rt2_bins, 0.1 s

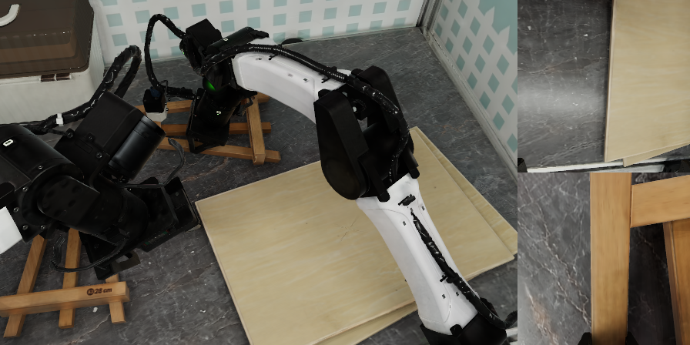R 462 -4 42, 11 39 -91, 97 -24 1, 18. L 196 59 180, 18 -32 -93, 20 -92 35, 88. Camera -118 -2 728, 58 -12 -81, -20 -98 0

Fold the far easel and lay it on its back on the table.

0 128 128 128 128 128 128 118 128 128 128 128 128 128 14
